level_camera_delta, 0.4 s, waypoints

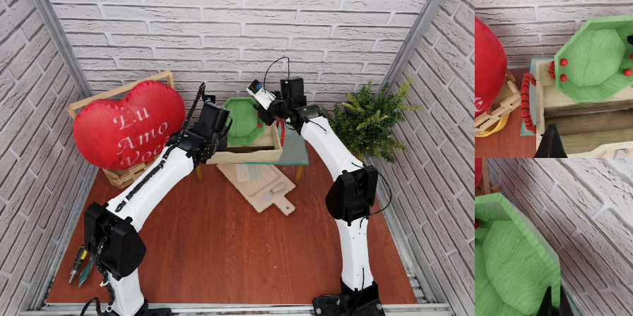R 93 607 738, -54 46 70, 58 -39 71, 6. L -59 595 589, 0 58 82, 100 1 -1, 0. Camera 883, 3 77 63, 100 -4 0

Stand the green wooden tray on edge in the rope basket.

R501508502499501499494 L500500500500500500500
